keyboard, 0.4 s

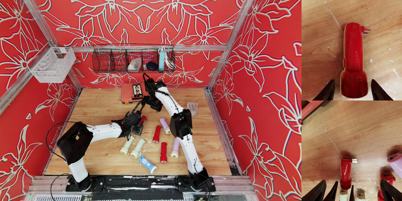R -12 761 564, -21 97 9, 92 22 -32, 91. L -101 841 462, 20 82 53, 93 1 -36, 57. Camera 882, -1 77 64, 100 1 0

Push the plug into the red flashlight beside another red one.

R> f1 x1 L> d1 f7
